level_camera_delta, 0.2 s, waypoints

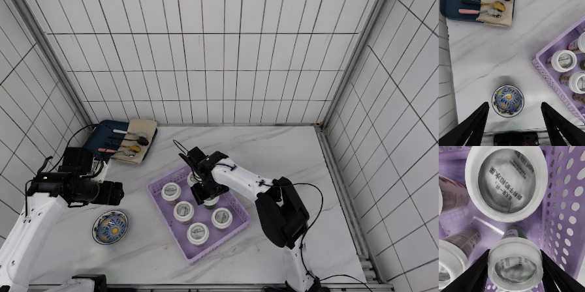R -41 818 439, -8 99 13, 88 0 48, 71. L -356 697 381, 4 91 40, 100 0 -9, 85. Camera 889, 0 77 64, 100 0 0

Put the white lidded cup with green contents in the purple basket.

R500500500500500500497 L500500500500500500501
